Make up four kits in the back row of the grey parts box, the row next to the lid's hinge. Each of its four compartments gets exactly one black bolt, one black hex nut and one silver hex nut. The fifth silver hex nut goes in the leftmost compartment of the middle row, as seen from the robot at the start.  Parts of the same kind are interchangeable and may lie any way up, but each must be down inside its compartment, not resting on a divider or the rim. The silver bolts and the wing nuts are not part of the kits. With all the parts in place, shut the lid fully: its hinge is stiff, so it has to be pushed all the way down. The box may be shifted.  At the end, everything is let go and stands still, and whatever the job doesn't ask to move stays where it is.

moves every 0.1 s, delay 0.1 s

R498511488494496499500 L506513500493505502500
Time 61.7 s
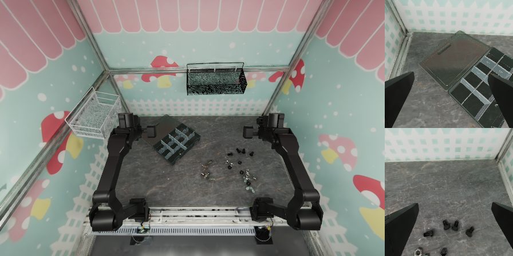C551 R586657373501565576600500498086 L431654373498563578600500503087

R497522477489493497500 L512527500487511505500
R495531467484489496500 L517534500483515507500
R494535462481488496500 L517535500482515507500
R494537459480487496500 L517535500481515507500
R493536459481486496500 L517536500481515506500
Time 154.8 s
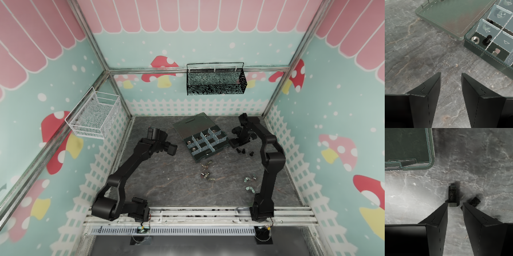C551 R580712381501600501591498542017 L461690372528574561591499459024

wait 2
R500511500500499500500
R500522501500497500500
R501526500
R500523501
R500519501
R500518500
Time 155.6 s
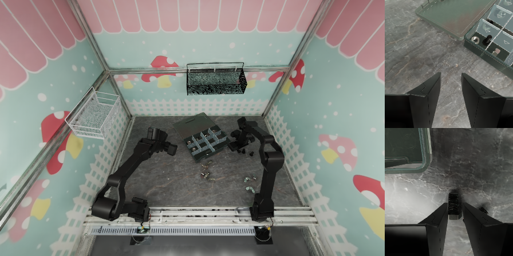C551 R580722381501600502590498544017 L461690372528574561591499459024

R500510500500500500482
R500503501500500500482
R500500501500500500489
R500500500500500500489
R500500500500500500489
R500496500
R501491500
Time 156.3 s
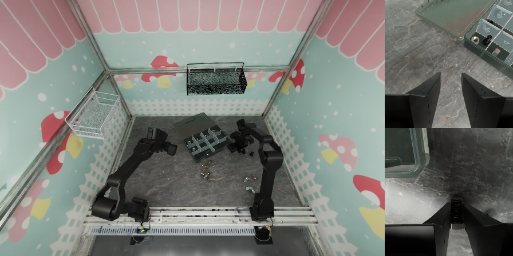C551 R580725381501600502590498544011 L461690372528574561591499459024

R500477499
R500466499
R500464499
R500469500
R500483500
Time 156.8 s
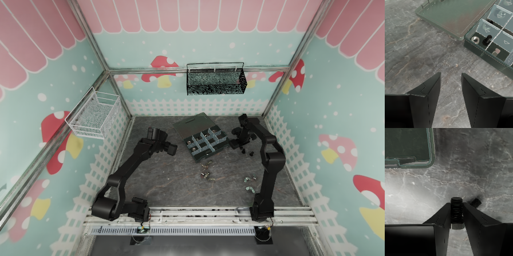C551 R580713381501600501590498544011 L461690372528574561591499459024

R500494500
hold
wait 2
R487495504502500500490
R474491508505500501490
R456489515509501501490
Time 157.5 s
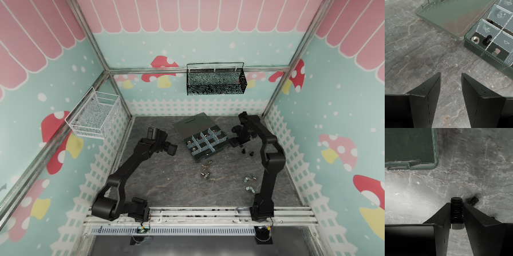C551 R578709382501600503590497544011 L461690372528574561591499459024

R447491518510501501490
R440493520511501501490
R441495520512502501490
R441498519511502501490
R441497519511502501490
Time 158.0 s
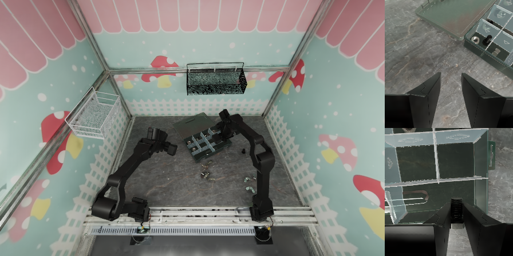C551 R550706391500598521591491541011 L461690372528574561591499459024

R441497520511501502490
R441497520512501501490
R446499519511501501490
R450503517510502501490
R465510514506501501490
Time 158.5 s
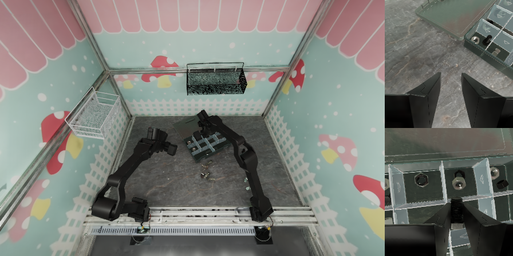C551 R522706401500592540591484537011 L461690372528574561591499459024

R480516511503500500490
R491520509
R494522507
R496512504500500500514
R498504501500500500507
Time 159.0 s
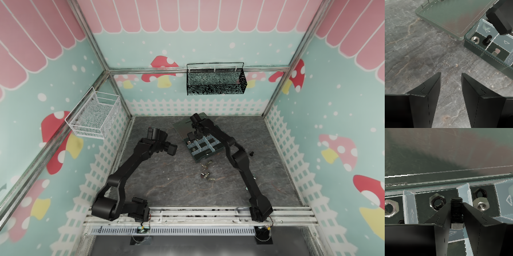C551 R514715405500590543592483536011 L461690372528574561591499459024

R500499500500500500507
R500500500500500500495
hold
hold
hold
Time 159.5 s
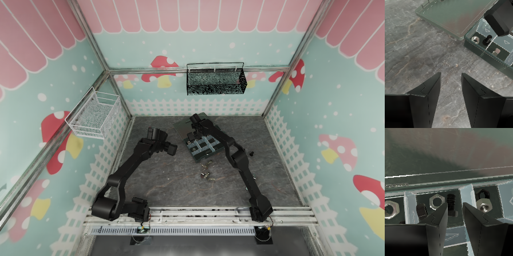C551 R513715406500590543592483536017 L461690372528574561591499459024

hold
hold
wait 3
R505488495
R509475490
R529478485496506501500
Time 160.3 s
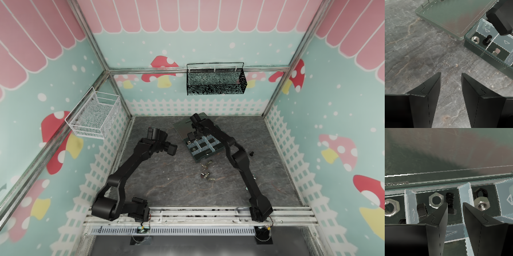C551 R514712405500590543592483536017 L461690372528574561591499459024

R546488482493513503500
R559500482490517504500
R560502482490517504500
R560503482490516503500
R560503482491517504500
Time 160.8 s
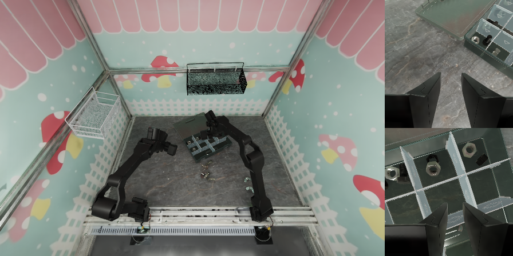C551 R539707396504595531598491515017 L461690372528574561591499459024

R560503482491517504500
R560503481490516504500
R559504481490516504500
R559504481490517504500
R557510482490517504500
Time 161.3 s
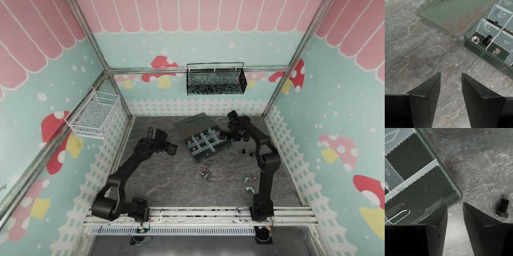C551 R569708387504599514599497487017 L461690372528574561591499459024

R555515483491516504500
R542517487493512503500
R530516490494509502500
R513510495496505501500
R504504498
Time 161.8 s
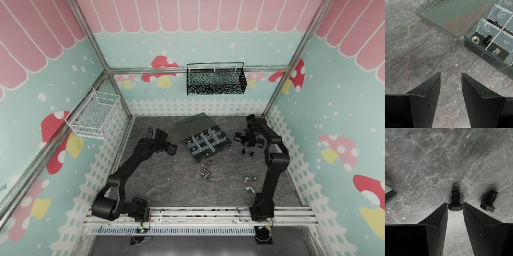C551 R591714381502600501594499465017 L461690372528574561591499459024

hold
hold
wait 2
R499509499500498500500
R498519498500497500500
R498521498
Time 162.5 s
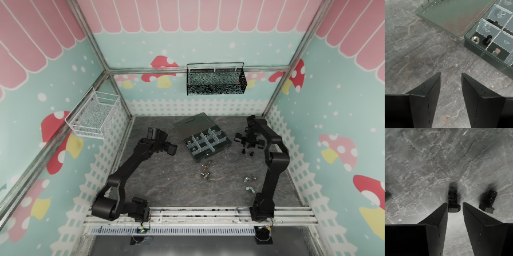C551 R591717380501600500594499465017 L461690372528574561591499459024

R498517499500498500500
R499515500
R500513501
R500508500500500500482
R500503499500500500482
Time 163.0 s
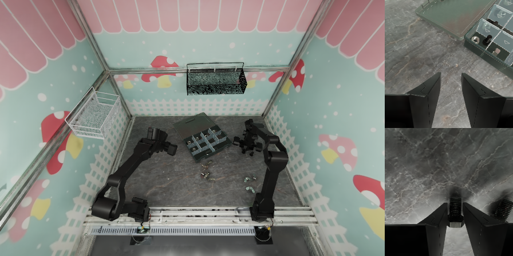C551 R591725380501600500594499467014 L461690372528574561591499459024

R500501499500500500489
R500501499500500500489
R500500500500500500489
R500493499
R500485499
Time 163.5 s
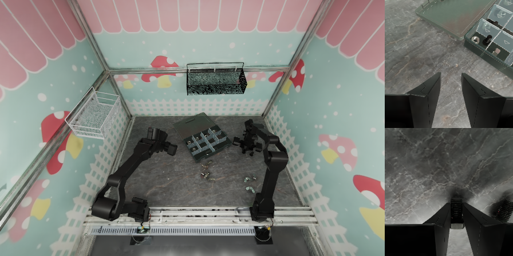C551 R590725380501600501594499467011 L461690372528574561591499459024

R501472500
R500463500
R500474500
R500491500
hold
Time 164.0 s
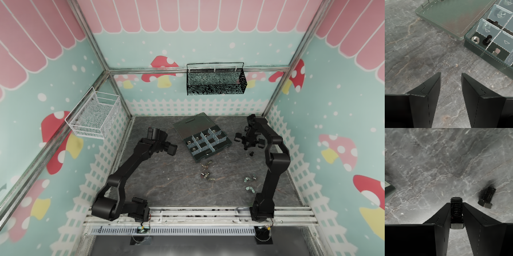C551 R590713379501600500594499467011 L461690372528574561591499459024

hold
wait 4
R490492505502496499490
R479484511505491498490
R463480519508486497490
R454481525510483496490
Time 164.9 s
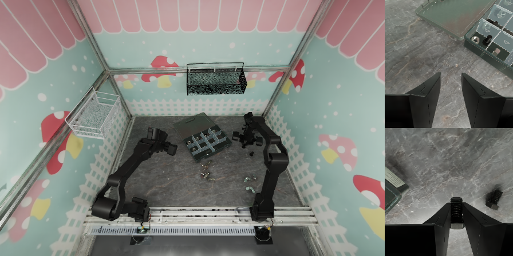C551 R585710383502600505597499475011 L461690372528574561591499459024

R446488528511481496490
R446495529510481496490
R445498529510481496490
R446498529511482495490
R446497529511482495490
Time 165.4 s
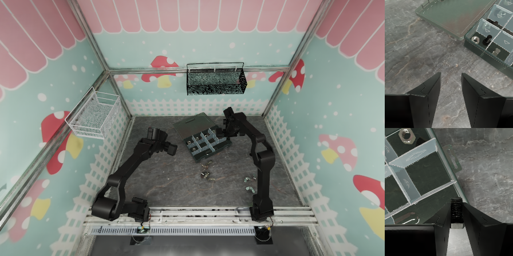C551 R558706397504597524600494507011 L461690372528574561591499459024

R445498529510482496490
R449499527510482496490
R455502525510483496490
R470510519506490497490
R481516514503496499490
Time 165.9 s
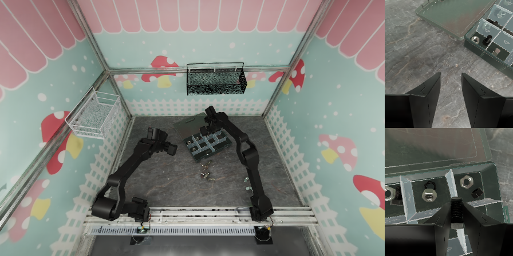C551 R533707410501591541592484534011 L461690372528574561591499459024

R491520510
R495521508
R498513504500500500514
R500505501499500500507
R500500500500500500507
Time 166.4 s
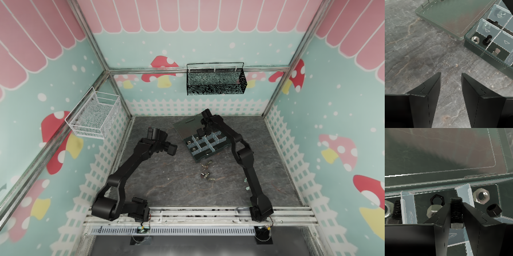C551 R530715414500591542592483536017 L461690372528574561591499459024

R500499501500500500495
hold
hold
hold
hold
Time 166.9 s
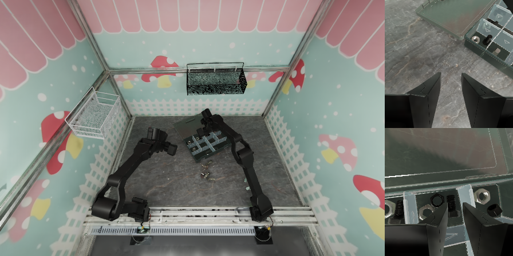C551 R530715414500591542592483536017 L461690372528574561591499459024

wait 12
R505486493
R511473487
R530479480497510502500
R544491475493519505500
R554502472491523506500
R557502473491523505500
